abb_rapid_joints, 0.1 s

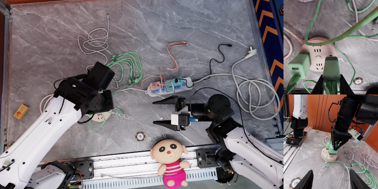R joints 26 72 14 48 -58 -24, 184 -51 172, 9 99 -10, 96 -6 28, 60. L joints -35 93 70 -65 1 -40, 237 139 103, 3 -2 -100, 9 -100 3, 26. Camera 139 5 768, 18 -2 -98, -9 -100 0
T_ROB_R: MoveAbsJ [26.4,72.1,13.9,47.8,-57.7,-24.0], vmax, fine, tool0;
T_ROB_R: g_MoveTo 60.1;
T_ROB_L: MoveAbsJ [-34.6,93.0,69.6,-64.8,0.6,-39.5], vmax, fine, tool0;
T_ROB_L: g_MoveTo 25.8;

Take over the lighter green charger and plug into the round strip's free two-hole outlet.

T_ROB_R: g_MoveTo 60.2;
T_ROB_L: MoveAbsJ [-34.6,95.8,69.7,-65.0,0.7,-39.5], vmax, fine, tool0;
T_ROB_L: g_MoveTo 0.0;
